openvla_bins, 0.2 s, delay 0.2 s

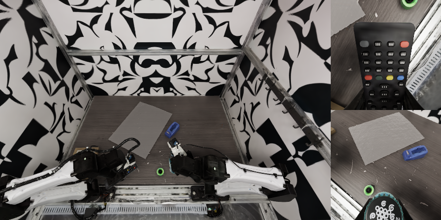R 41 222 672, -42 -4 91, 82 -44 36, 30. L -222 323 703, 23 52 82, 54 64 -55, 47. Camera 887, 1 -63 -77

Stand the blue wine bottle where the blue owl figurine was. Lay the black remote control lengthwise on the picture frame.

136 135 138 129 133 133 0 114 114 134 131 113 114 3
